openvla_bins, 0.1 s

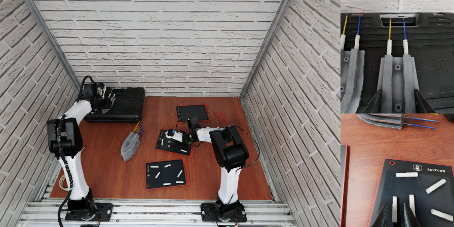R 13 177 983, -75 35 56, 10 -78 62, 21. L -395 -65 1056, 8 -6 99, 100 2 -8, 42. Camera 910, 1 -63 -78

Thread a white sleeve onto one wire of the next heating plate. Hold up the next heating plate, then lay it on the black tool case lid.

128 128 128 128 128 128 57 128 128 128 128 127 128 0
